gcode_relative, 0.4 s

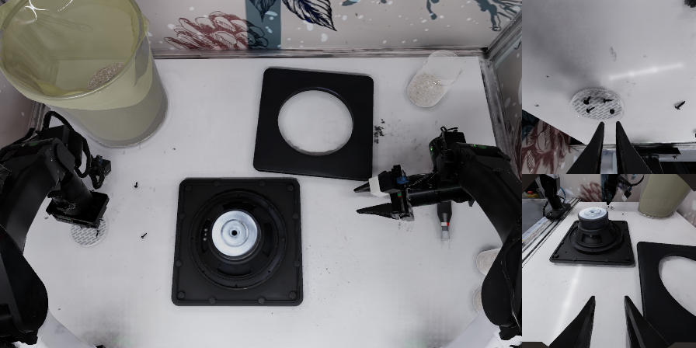R 335 -193 98, -5 88 -48, 100 6 -1, 41. L 299 379 44, -26 6 -96, -21 -98 0, 17. Camera 147 2 848, 31 1 -95, 0 -100 -1

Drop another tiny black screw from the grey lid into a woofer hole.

T1 G91 G1 X0.0 Y0.0 Z0.0 A0.0 B0.0 C0.0 S40.4
T2 G91 G1 X-3.5 Y-1.0 Z-8.8 A0.2 B0.1 C0.6 S16.3
